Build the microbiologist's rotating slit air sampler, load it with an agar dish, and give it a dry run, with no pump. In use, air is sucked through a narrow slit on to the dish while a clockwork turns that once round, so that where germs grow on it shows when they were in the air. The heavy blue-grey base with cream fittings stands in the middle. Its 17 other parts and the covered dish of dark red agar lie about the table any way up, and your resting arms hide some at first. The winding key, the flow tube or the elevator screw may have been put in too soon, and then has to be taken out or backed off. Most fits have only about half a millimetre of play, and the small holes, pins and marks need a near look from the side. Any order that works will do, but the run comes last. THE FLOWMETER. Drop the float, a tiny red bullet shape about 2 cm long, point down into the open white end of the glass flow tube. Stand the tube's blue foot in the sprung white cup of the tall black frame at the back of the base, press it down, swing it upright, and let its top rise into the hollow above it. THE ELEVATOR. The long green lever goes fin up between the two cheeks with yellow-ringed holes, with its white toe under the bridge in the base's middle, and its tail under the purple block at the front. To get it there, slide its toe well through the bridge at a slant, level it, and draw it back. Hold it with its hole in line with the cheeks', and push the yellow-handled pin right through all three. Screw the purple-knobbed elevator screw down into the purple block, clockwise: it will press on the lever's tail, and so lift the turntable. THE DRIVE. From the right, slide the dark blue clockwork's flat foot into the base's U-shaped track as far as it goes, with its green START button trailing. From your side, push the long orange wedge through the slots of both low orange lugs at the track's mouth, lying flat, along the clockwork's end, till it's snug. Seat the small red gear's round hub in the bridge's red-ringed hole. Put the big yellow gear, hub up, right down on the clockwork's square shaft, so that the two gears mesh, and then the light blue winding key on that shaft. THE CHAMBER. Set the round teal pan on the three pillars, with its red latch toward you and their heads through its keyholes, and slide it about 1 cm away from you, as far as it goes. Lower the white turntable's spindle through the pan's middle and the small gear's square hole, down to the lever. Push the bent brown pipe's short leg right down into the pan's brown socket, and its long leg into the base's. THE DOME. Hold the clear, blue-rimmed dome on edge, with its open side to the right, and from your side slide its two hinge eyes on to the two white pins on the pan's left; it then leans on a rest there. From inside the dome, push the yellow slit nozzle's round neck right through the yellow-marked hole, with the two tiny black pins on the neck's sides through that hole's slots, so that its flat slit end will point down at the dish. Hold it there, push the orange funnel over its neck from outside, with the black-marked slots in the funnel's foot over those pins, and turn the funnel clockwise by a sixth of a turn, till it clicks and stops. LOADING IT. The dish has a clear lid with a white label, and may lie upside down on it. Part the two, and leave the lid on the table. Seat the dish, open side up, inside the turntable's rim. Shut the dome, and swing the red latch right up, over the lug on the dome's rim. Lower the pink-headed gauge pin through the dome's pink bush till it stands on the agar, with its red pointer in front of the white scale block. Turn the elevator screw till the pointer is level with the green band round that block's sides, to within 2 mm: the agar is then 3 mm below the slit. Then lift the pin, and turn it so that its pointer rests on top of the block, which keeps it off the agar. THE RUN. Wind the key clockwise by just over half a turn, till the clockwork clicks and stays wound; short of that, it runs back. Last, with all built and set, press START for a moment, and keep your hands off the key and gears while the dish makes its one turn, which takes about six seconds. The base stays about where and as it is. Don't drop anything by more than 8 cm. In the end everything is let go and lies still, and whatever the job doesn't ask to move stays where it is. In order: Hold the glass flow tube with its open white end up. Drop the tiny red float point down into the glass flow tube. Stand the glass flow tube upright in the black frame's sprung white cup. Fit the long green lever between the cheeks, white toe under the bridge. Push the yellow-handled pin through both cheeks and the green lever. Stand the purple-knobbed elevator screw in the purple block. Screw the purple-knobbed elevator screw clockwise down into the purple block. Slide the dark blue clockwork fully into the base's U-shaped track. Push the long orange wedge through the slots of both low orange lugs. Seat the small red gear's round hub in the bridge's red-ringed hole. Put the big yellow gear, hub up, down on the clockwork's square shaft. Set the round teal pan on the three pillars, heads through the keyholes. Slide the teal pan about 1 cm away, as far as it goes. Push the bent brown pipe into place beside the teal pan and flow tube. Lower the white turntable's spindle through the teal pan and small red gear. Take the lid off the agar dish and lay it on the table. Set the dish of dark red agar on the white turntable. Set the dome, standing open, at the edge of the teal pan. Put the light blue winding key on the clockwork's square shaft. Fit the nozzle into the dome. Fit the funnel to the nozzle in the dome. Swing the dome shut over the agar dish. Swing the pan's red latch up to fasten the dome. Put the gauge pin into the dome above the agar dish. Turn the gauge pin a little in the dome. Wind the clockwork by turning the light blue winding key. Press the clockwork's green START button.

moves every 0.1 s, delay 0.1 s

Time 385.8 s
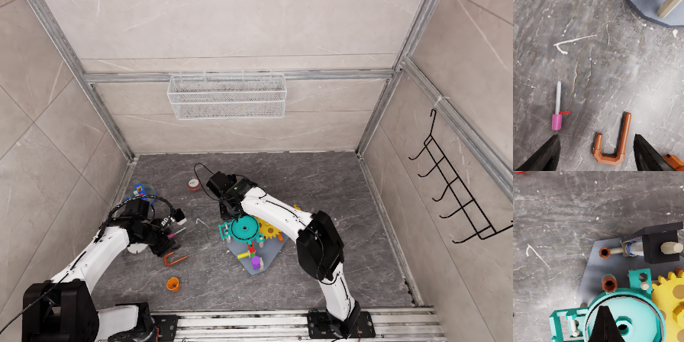C550 R479690359487590542599507514000 L425706335531592522560499420066

R464435491536531529523 L477505474483514534500
R468453489531527526515 L484510479487511524500
R472462486527523523500 L489517480489508516500
R478473485519516517500 L491515482491504510500
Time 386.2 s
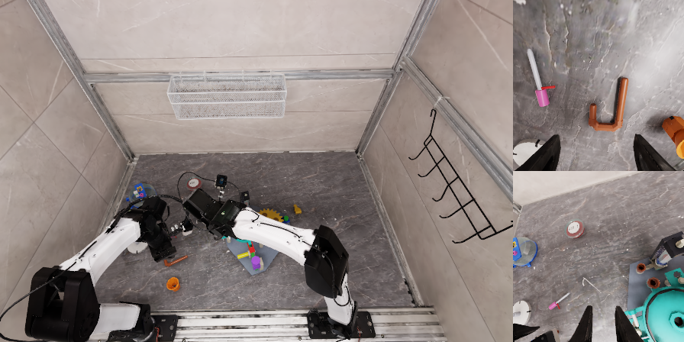C550 R464675354481567572595530498022 L422709329505600506549503413066

R482484485513510511500 L493511485493503506500
R492494491507507506500 L494505490495502504500
R499498495504505503500 L496504491496502503500
R503497496502504502500 L496504491496502503500
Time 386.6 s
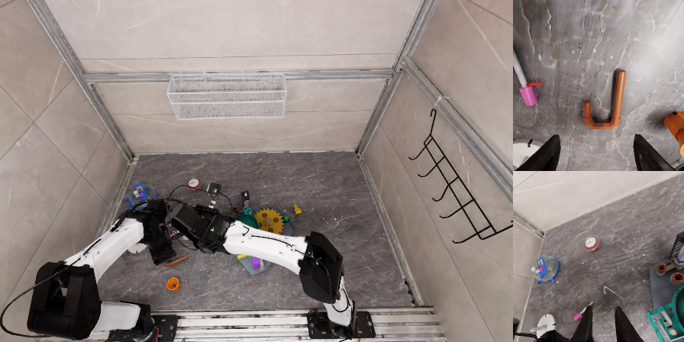C550 R458672351480554582591541495022 L421712327501600502547501412066

R503495495502502501500 L497504491496502503500
R503496494 L497503492496501503500
R503497493 L498502493497501502500
R503498493 L499501495
